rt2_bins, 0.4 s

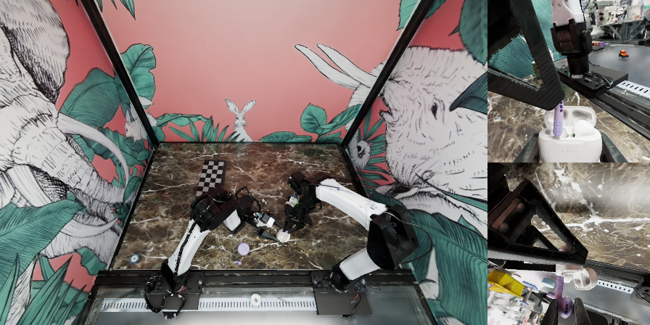R 161 -115 127, -37 40 -84, -21 -91 -35, 13. L 161 -95 76, -53 -85 -2, -84 52 -17, 49. Camera -121 62 880, 63 -1 -77, -1 -100 1

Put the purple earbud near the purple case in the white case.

0 129 127 126 120 139 101 227 128 128 128 128 128 128 235
